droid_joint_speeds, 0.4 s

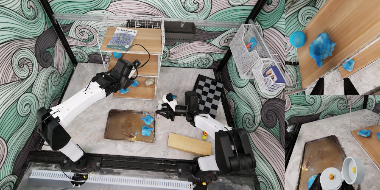R joints 12 82 37 6 -63 -26, 274 -88 158, 15 95 -29, 97 -20 -16, 28. L joints -36 93 89 -39 -28 19, 404 104 280, 80 0 -60, -42 -73 -55, 30. Camera -132 -21 894, 56 3 -83, 6 -100 1

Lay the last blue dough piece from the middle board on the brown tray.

[0.00, 0.00, 0.00, 0.00, 0.00, 0.00, 1.00, 0.02, 0.04, 0.06, -0.01, 0.02, 0.00, 0.66]
